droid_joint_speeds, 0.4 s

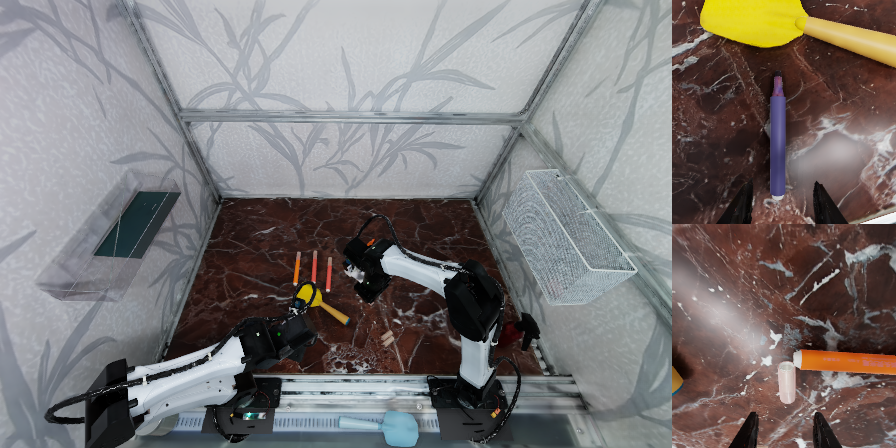R joints 44 112 83 -61 0 -1, 265 -55 50, 0 0 -100, 70 -71 0, 38. L joints -60 50 28 -48 -17 -40, 128 170 61, 40 -14 -90, -30 -95 1, 41. Camera -112 59 884, 63 0 -78, 0 -100 1

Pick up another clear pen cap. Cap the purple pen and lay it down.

[0.00, 0.00, 0.00, 0.00, 0.00, 0.00, 0.60, 0.06, 0.07, -0.07, 0.16, 0.02, 0.09, 0.55]
